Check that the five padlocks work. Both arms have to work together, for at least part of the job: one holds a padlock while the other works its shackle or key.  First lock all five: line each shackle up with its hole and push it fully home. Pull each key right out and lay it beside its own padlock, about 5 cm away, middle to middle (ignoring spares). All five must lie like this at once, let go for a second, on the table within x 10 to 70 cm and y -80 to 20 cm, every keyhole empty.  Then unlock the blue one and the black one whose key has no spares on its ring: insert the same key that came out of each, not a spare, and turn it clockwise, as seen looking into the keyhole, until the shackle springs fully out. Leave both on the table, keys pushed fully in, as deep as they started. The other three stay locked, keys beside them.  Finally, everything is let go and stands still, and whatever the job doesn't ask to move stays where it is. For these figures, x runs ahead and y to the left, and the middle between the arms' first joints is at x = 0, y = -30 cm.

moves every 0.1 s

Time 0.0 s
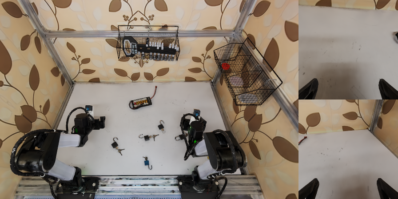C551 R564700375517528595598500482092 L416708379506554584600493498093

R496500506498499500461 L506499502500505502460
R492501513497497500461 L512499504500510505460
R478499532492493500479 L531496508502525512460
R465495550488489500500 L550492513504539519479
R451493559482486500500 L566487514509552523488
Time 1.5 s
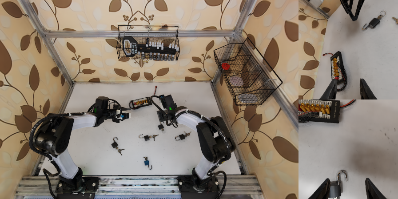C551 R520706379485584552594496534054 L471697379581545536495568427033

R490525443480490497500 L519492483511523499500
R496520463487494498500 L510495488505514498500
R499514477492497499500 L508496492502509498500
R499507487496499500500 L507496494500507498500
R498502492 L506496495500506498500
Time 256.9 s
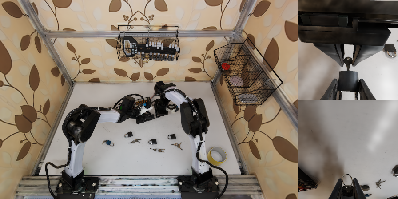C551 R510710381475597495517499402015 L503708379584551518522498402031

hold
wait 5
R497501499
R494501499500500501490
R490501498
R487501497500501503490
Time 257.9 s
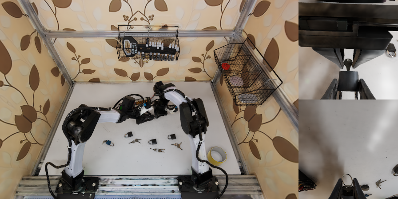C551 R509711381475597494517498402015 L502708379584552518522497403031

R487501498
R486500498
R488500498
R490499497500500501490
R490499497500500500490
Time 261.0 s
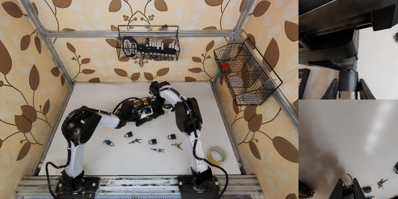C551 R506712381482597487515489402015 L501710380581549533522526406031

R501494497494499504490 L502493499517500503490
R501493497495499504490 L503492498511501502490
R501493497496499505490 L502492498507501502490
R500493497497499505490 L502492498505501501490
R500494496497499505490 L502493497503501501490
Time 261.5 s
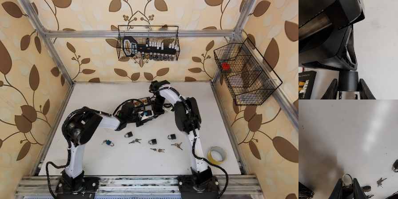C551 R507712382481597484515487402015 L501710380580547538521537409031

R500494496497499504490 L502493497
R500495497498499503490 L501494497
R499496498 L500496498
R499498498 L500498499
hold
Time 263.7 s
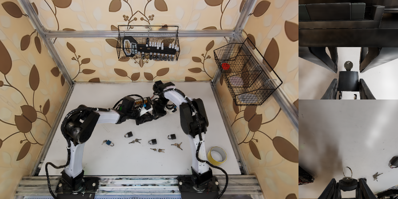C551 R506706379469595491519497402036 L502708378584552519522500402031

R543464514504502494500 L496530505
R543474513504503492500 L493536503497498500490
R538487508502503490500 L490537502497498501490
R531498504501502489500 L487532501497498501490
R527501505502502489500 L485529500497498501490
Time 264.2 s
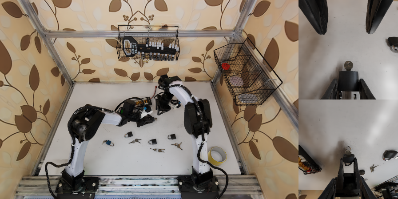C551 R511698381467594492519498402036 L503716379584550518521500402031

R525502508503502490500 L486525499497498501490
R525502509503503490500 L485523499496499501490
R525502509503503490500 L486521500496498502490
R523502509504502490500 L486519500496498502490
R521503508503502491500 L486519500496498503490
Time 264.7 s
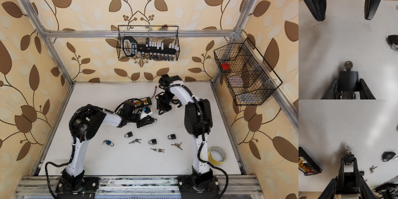C551 R513698382469595492518498402036 L503717378585549518521501402031

R517503506503502492500 L486520499495498503490
R511502504502501494500 L486520499495498503490
R506501503502500496500 L486520499495498503490
R503500501 L488518500496498503490
L493512499497499502490
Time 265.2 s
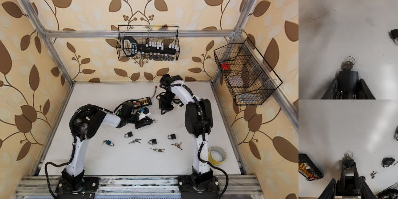C551 R517698383475597494517499401036 L500721378584551518522498403031

L497506498
L499502498
hold
hold
hold
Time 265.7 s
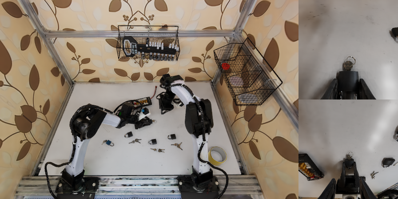C551 R517698383475597495517499401036 L499721378584551518522498403031

hold
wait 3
L500501499500500500518
L500501499500500500518
L500501500500500500516
hold
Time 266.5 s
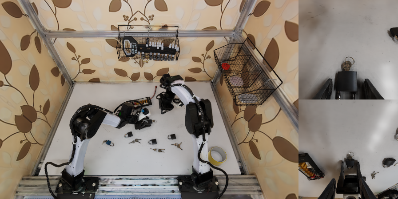C551 R517698383475597495517500401036 L499721378584551517521498402047

R500502499
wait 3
L499499501
L499497501
L498487501
L496478500
L491463500
L487448500
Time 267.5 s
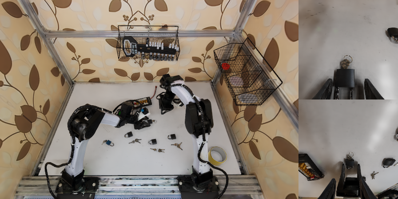C551 R517698383475597495517499401036 L498718377583553516522495403047

L490447502
L493455501
L498474499
L500485498
L501485500
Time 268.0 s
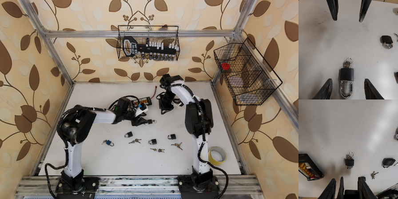C551 R517698383475597495517499401036 L495710377583554517523495403047

L502483502503501498500
L503482503503501498500
L503481504504501497500
L503481504504501497500
L504482504504501497500
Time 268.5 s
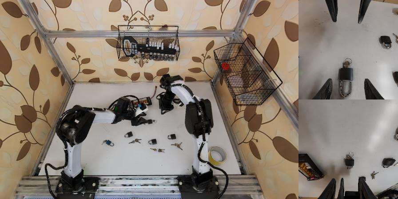C551 R517698383475597495517499401036 L495708377583553517523496403047

L503487504503501498500
L502494502
hold
L499503498
L499503499
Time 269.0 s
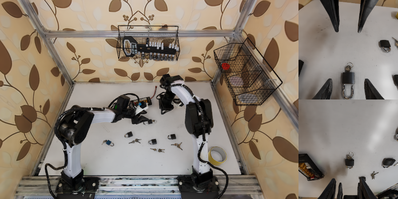C551 R517698383475597495517499401036 L496705378584552518522498402047

L499503499
L500503499
L500503499
L500502499
L500502499
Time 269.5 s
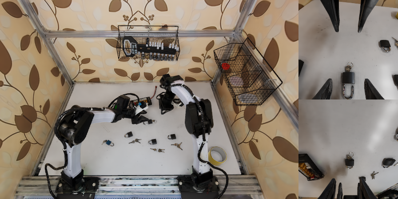C551 R517698383475597495517499402036 L496705378584552518522498402047

L500502499
L500502499
L500502499
L500502499
L500502499
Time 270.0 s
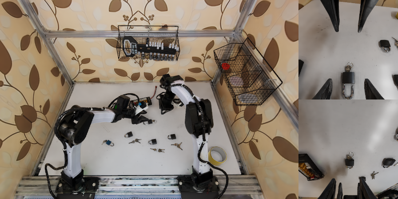C551 R517698383475597495517499402036 L496705378584552518522498402047

L500502499
hold
L500502499
L500502500
done
